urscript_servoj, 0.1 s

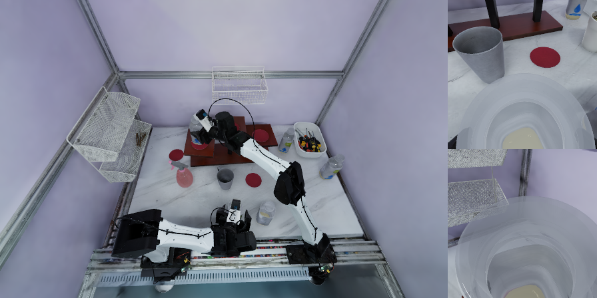R joints 41 135 130 -11 -15 -10, 488 178 271, 54 80 -27, 84 -53 10, 62. L joints -88 85 41 -17 -59 -56, 155 14 112, 86 -23 -46, -26 -97 -1, 91. Camera -117 74 883, 62 -2 -79, -3 -100 1
servoj([0.7193, 2.3570, 2.2776, -0.1920, -0.2534, -0.1812]) # right
rq_move(82) # right
servoj([-1.5345, 1.4756, 0.7194, -0.2946, -1.0324, -0.9731]) # left
rq_move(2) # left

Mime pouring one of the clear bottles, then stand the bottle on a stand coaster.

servoj([0.7188, 2.3543, 2.2847, -0.2138, -0.2555, -0.1764]) # right
rq_move(194) # right
rq_move(0) # left
